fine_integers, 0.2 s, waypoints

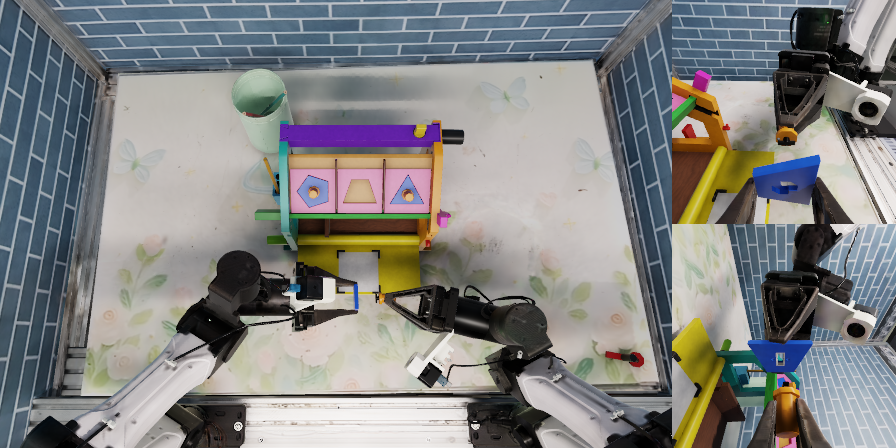R 213 -58 184, 24 97 1, 0 -1 100, 13. L 216 12 180, 0 -98 -19, -100 0 2, 39. Camera 154 18 868, 26 2 -97, -1 -100 -2
21271,-5823,18383,2607,20822,21052,1307,21591,1187,17965,13627,-13301,10943,3929

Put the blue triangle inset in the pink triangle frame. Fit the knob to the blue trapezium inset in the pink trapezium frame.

21184,-5849,18221,2681,20904,21044,0,21589,1072,18458,13418,-13429,11164,0
